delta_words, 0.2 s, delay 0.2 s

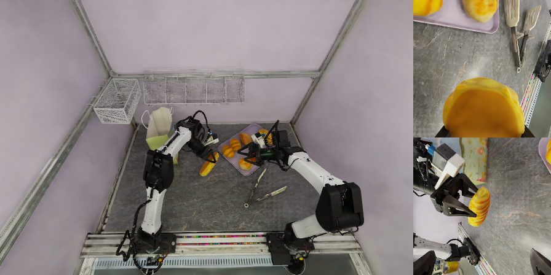R 179 691 454, -86 45 22, 48 87 12, 97. L 20 758 474, 63 74 -24, 47 -61 -64, 55. Camera 900, 0 77 64, 100 0 0

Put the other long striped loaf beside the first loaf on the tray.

R left 31 up 50 near 54 ccw 2 tipleft 17 open 1 L right 14 up 49 near 12 tipnear 4 ccw 7 tipright 15 close 25
